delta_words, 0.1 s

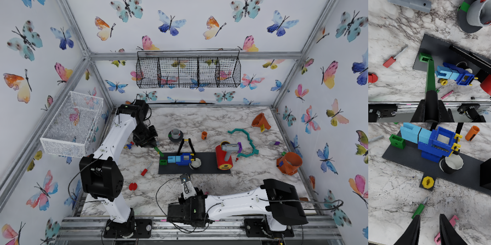R 24 784 244, -8 71 70, 94 -18 28, 30. L -149 694 430, 28 96 2, 89 -27 38, 16. Camera 881, 0 77 63, 100 0 0

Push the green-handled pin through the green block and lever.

R left 1 down 25 near 11 tipnear 8 cw 9 tipleft 3 open 1 L left 1 down 3 near 9 tipnear 3 close 16
